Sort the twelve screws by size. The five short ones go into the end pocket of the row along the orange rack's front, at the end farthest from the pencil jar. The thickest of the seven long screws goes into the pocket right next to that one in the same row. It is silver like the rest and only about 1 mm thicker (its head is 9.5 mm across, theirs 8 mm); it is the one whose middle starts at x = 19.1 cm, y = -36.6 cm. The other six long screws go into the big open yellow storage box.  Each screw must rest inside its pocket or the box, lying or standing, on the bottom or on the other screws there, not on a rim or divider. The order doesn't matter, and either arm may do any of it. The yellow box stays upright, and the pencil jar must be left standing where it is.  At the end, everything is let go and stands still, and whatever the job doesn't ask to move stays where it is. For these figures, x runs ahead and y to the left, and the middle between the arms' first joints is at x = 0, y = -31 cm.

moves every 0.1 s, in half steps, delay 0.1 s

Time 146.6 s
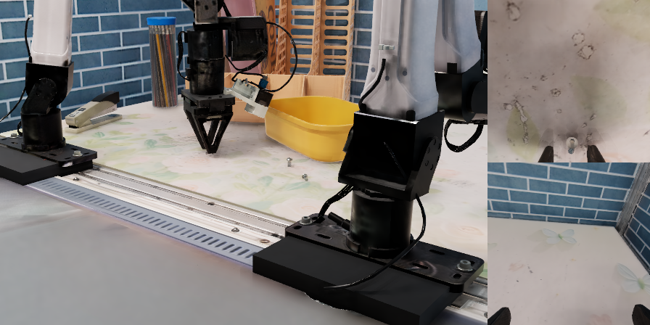C518 R601545464570519568571486431094 L484573501501600501536501407023

L502508501
hold
hold
hold
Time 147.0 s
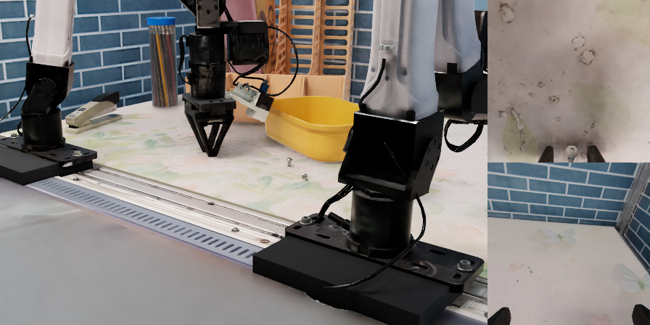C518 R601545464570519568571486431094 L484575501500600501536501407023

hold
L498500499500502500476
L498498499500502500476
L498498499500502500492
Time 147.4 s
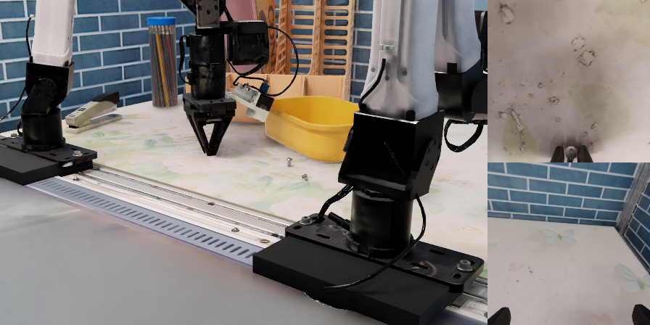C518 R601545464570519568571486431094 L484575501500600501536501407008

L498498499500500500493
L499486502500500500493
L500474504500500500493
L502456507
L506438511
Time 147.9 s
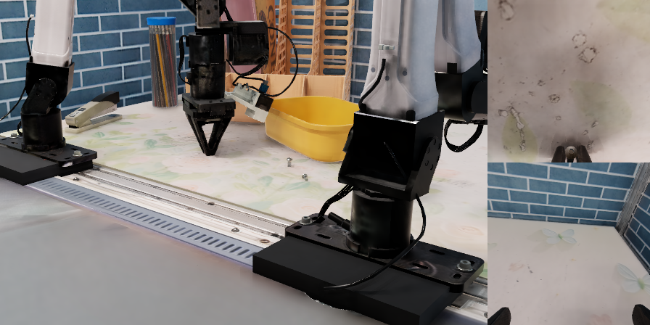C518 R601545464570519568571486431094 L484575501499600501536501407007

L518412520502504494493
L524398527503506493493
L528394539502508494493
L527400545503510497493
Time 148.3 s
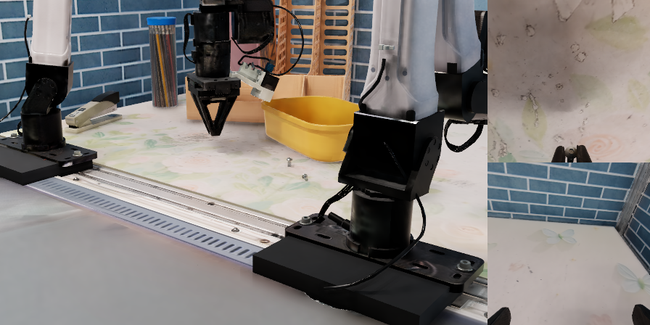C518 R601545464570519568571486431094 L487564502501600501535501406007

L515430534503508499493
L499462519501508503493
L486488507500506506493
L488490508
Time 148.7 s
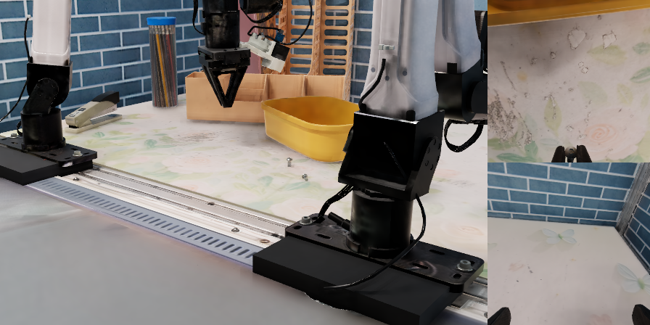C518 R601545464570519568571486431094 L491555506503600502531501405007

L494490509
L498490510
L502490507
L504490506
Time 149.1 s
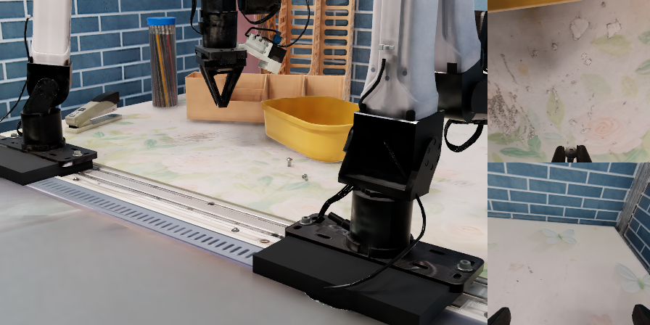C518 R601545464570519568571486431094 L490555507501600502530501405007

L506492502
L504496501
hold
hold
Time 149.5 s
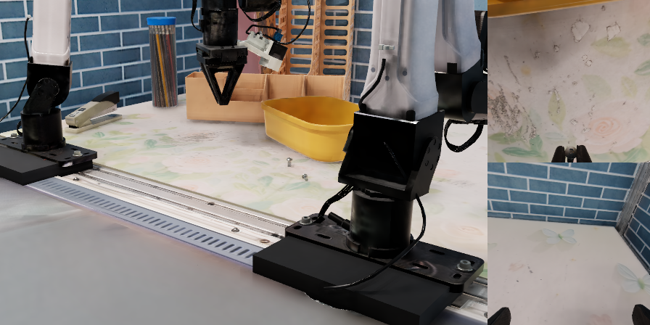C518 R601545464570519568571486431094 L490554507502600502530501405007

hold
L526476527
L550452552
L571436571
L568440572
L549466556501512509493
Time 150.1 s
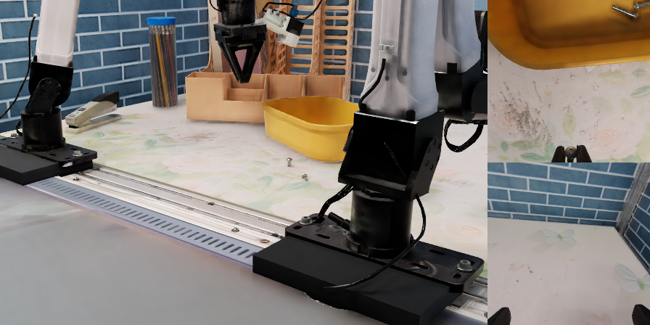C518 R601545464570519568571486431094 L501544517507600504532501405007

L536486544503520510493
L531506542505526509493
L538516550509528506493
L550522559510528502493
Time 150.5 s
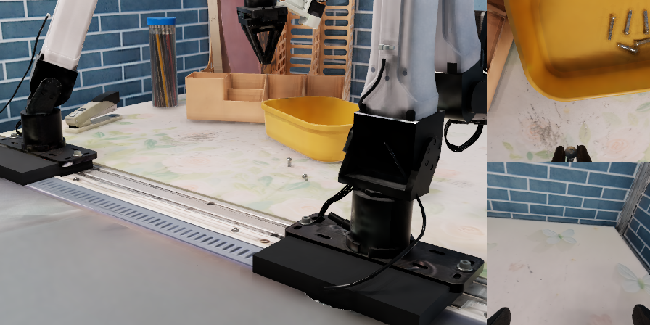C518 R601545464570519568571486431094 L510539525508600505525503403007

L555524563511530500493
L559528562513530499493
L559530562514532497493
L561534563514532497493
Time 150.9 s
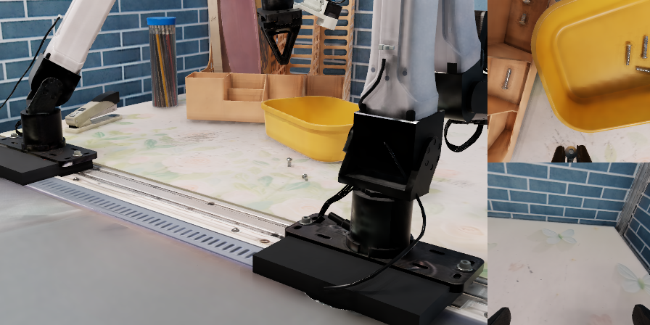C518 R601545464570519568571486431094 L519541535511599509513508401007

L564538562514532497493
L566544563515530495493
L564550560517530496493
L563556557517530496493
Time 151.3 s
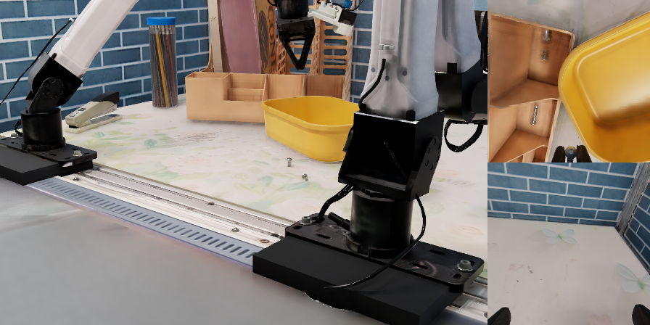C518 R601545464570519568571486431094 L528545544515598513499513401007

L566562556517530496493
L549548539512522496493
L543552532510516497493
L537550526508512497493
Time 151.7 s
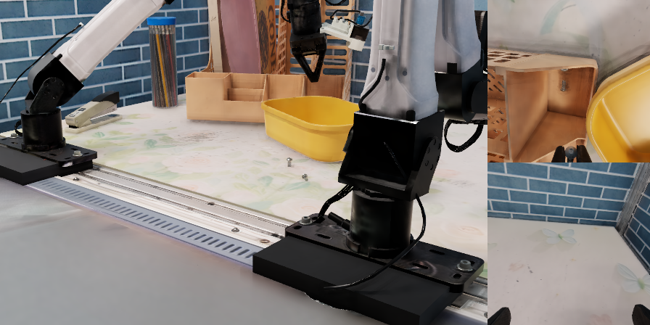C518 R601545464570519568571486431094 L535552551518597517487519403007

L541552527509512495493
L531546521506508496493
L525544519505504498493
L525540514
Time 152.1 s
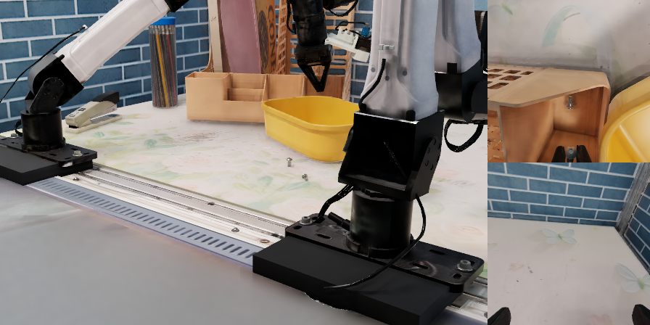C518 R601545464570519568571486431094 L538557554520596518482522404007

L523542513
L522544511
L518542509
L518540509
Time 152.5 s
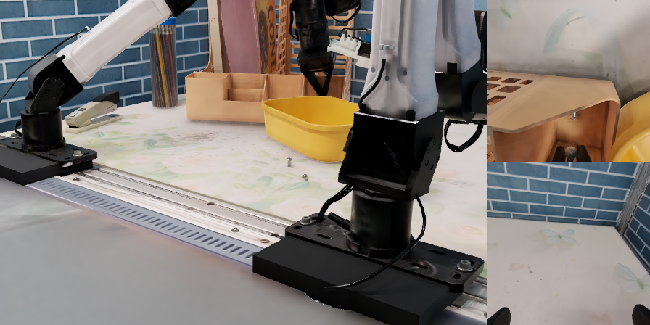C518 R601545464570519568571486431094 L540560555520596519481523404007

L518538509
L518540509
L516534509
L515528506
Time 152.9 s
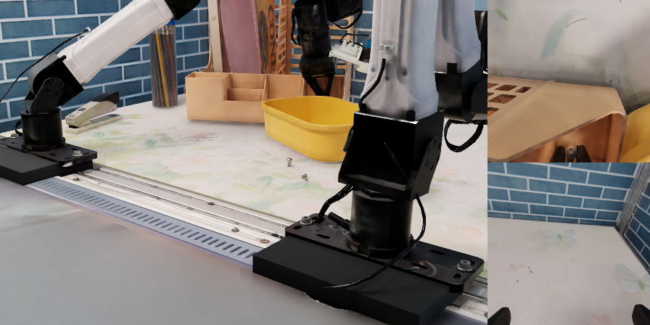C518 R601545464570519568571486431094 L541562555520596519481523404007

L513522505
L513520505
L511520504
L511520504
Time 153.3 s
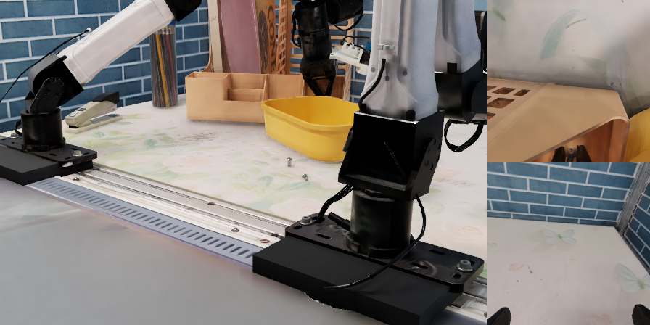C518 R601545464570519568571486431094 L541563555520596519481523404007

L509520504
L506516502
L503508499
hold
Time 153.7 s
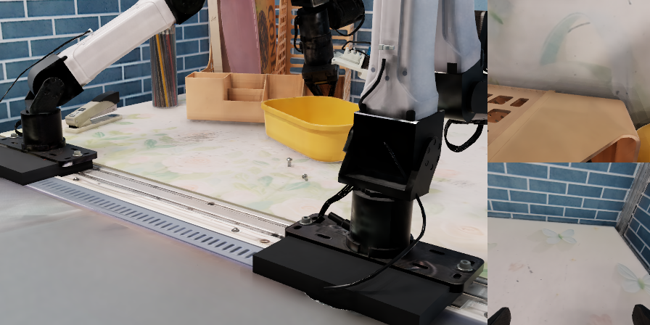C518 R601545464570519568571486431094 L542566556520596519482523404007

L501496498
L501496498
L499496497
L499496497
L498498499
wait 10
L500496500500500500514
L500496500500500500509
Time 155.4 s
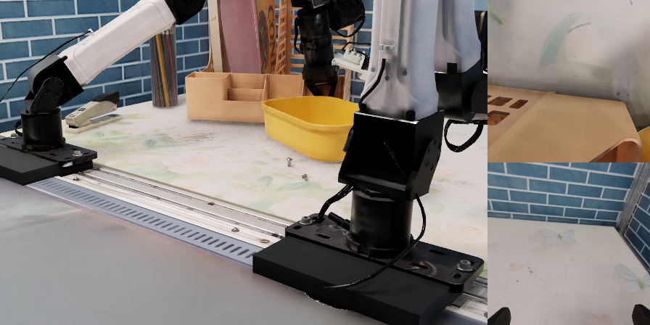C518 R601545464570519568571486431094 L542566556520596520482523405008

L496482499500500500507
L494468498
L490442498
L484420496
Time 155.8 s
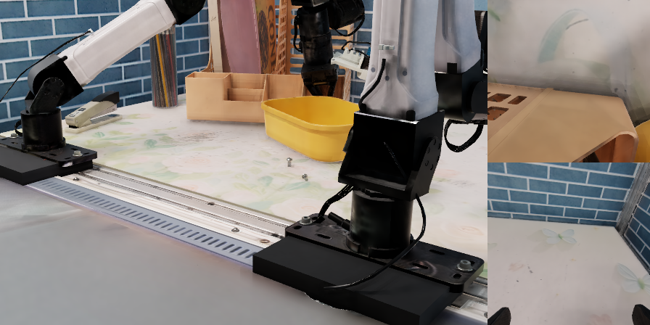C518 R601545464570519568571486431094 L542565556519596519481523404016

L475388492501500496508
L465368486501500496508
L452354474501500496505
L445350465
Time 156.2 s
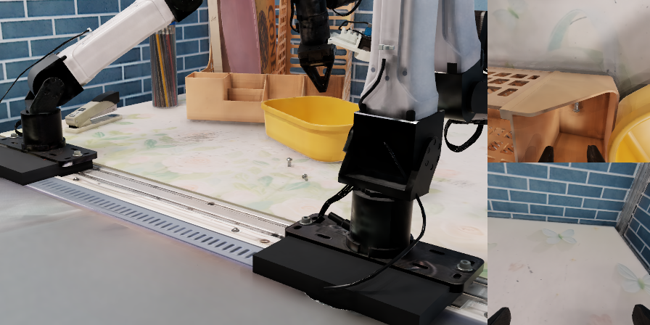C518 R601545464570519568571486431094 L539553555519596519481523404023

L443378454
L445410448
L450450437497514507500
L456478427496526511500
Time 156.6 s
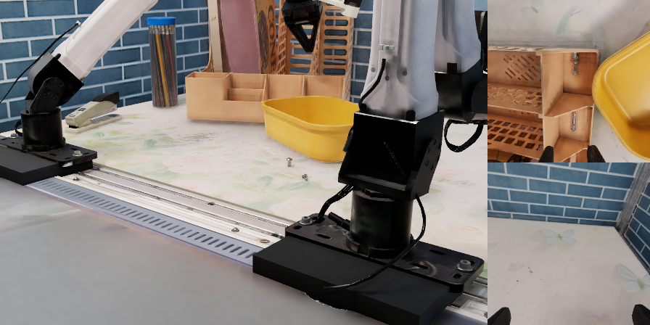C518 R601545464570519568571486431094 L531535550521596520482524405023

L465498419495538513500
L466506413495544513500
L476508413494550509500
L484510410494552504500
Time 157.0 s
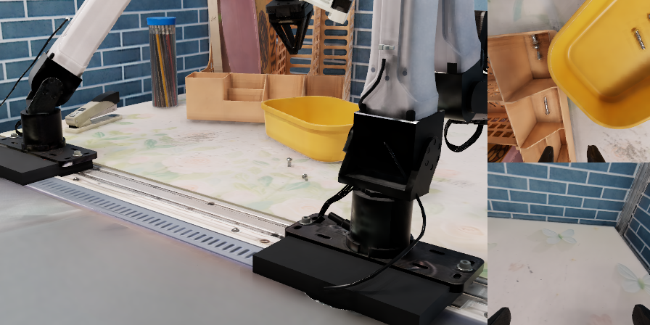C518 R601545464570519568571486431094 L523536538513598515464519408023

L491512410493554502500
L492516411492554503500
L497518411491554501500
L496518408488554502500
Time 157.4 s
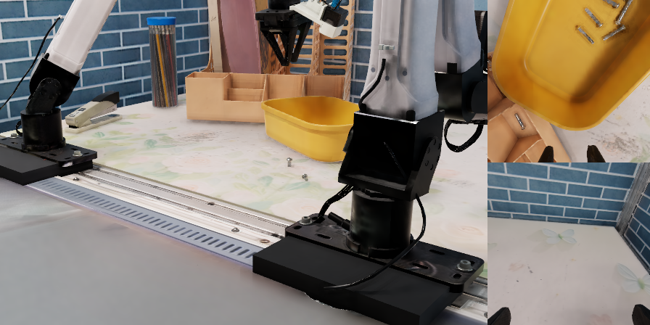C518 R601545464570519568571486431094 L520540526510599509441513420023

L495518405488554502500
L496516406487554499500
L495516403486552499500
L495516403485552500500
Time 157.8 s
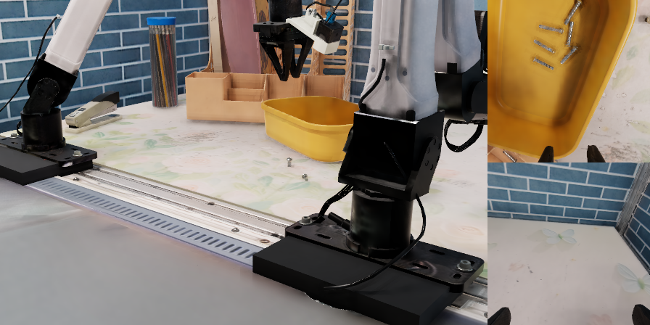C518 R601545464570519568571486431094 L520545513508600502422507437023

L497516404484552498500
L498518402483554500500
L498524402483554500500
L498524402481554499500
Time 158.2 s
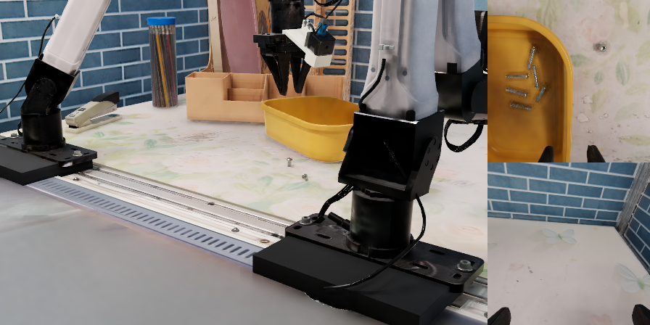C518 R601545464570519568571486431094 L520548499506600496409503459023

L498534402480552501500
L497542404481550503500
L501550406484536502500
L500562408487522506500
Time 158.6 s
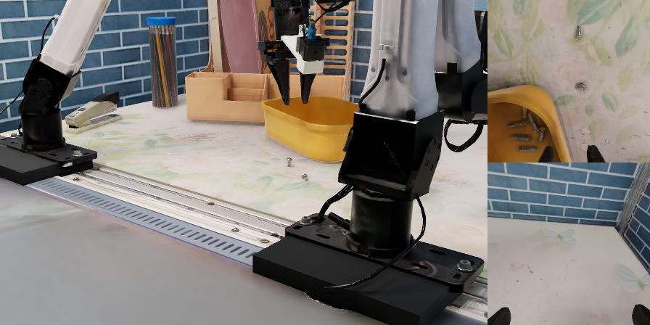C518 R601545464570519568571486431094 L521551486506599489402504482023

L502568413489510506500
L505568422491504505500
L504556441491500505500
L503552454493496506500
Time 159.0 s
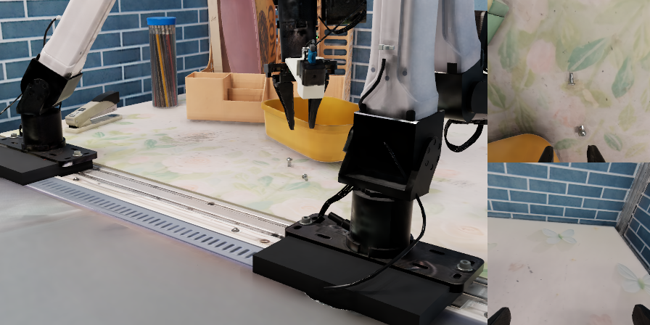C518 R601545464570519568571486431094 L522558474505599487400503491023

L504550463493496506500
L501550466493496506500
L498546467493498506500
L495542470493498506500
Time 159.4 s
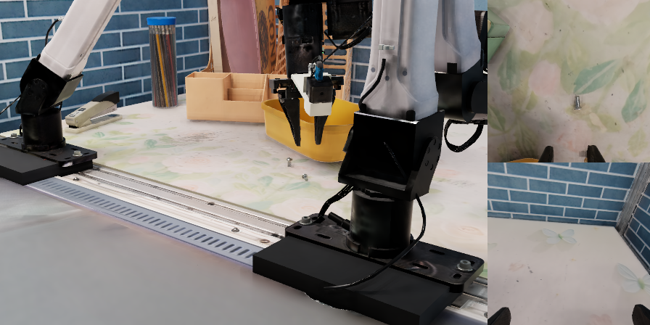C518 R601545464570519568571486431094 L524563470505599486401504490023

L493536474494498509500
L491538479494498509500
L490540483494498509500
L489538485495500507500
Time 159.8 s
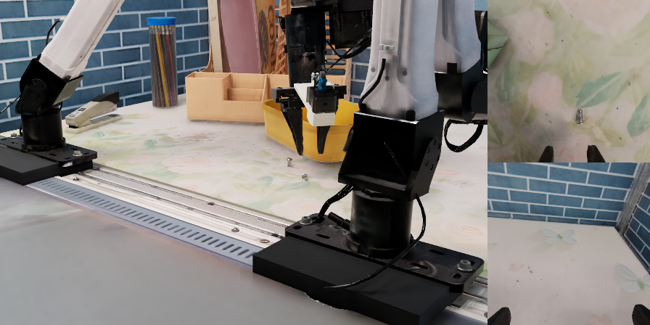C518 R601545464570519568571486431094 L525566468505599486401504490023

L487538484494500509500
L484536485494500509500
L486530486494500509500
L484526485494500509500
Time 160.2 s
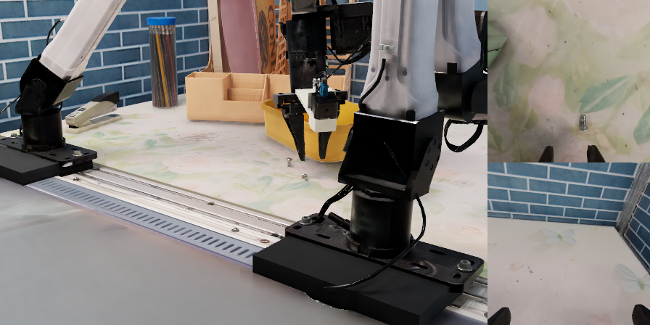C518 R601545464570519568571486431094 L526567468506599486401505490023

L484524485494500509500
L484524485494500509500
L484524487494500509500
L484522487494500509500
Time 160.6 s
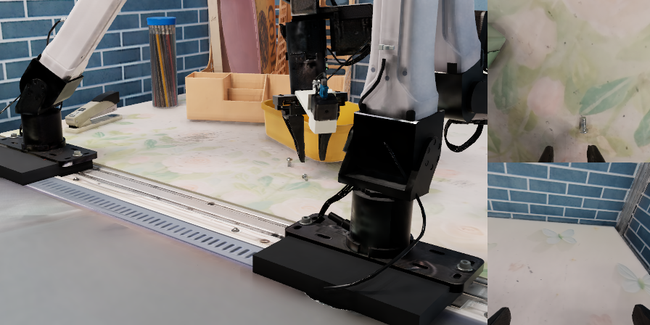C518 R601545464570519568571486431094 L525568468506599485401504490023

L488514491495500507500
L496504494
hold
hold
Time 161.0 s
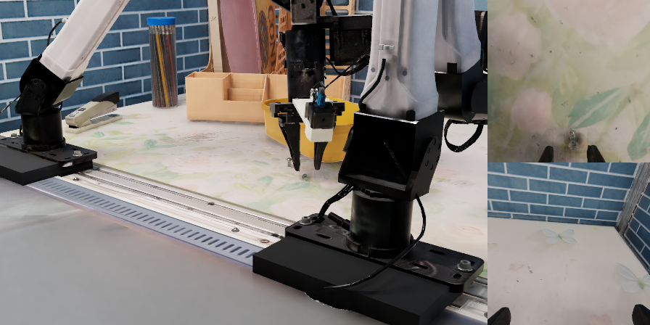C518 R601545464570519568571486431094 L524571467502599483401500490023

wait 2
L499504502
L499510502
L498516499
L498520499
L497520501
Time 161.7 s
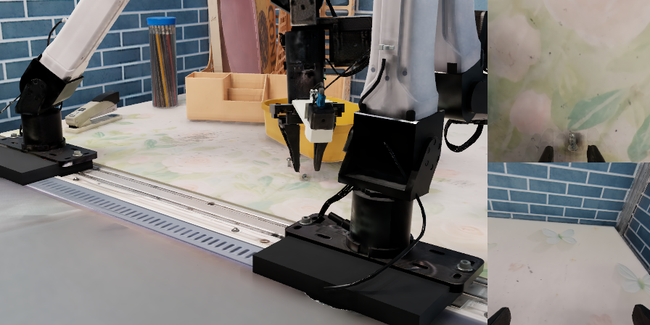C518 R601545464570519568571486431094 L523572466502598483401500490023

L500518500
L502516501
L502512501
L500510500
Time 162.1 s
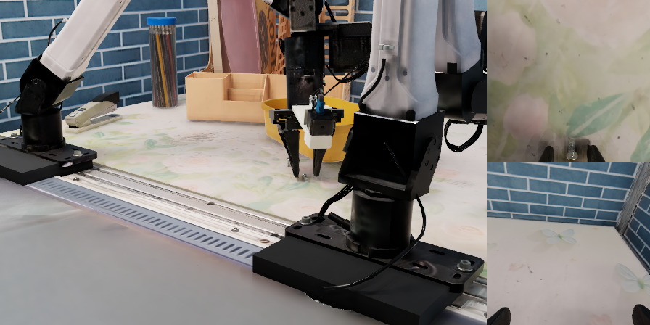C518 R601545464570519568571486431094 L523574466502598483401500490023

L500508500
L499506502
L497506501
L497504501
